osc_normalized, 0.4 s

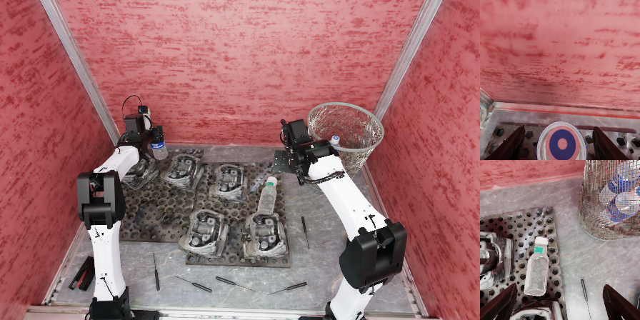R 417 -198 245, 57 -7 -82, -14 -99 -1, 84. L 664 354 169, 90 6 -44, 7 -100 0, 65. Camera -134 -41 882, 67 2 -74, 3 -100 0

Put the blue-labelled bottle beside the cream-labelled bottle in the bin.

[0.039, 0.320, -0.480, 0.050, 0.335, -0.023, -0.85, 0.001, 0.003, 0.001, 0.003, -0.004, 0.013, 0.69]
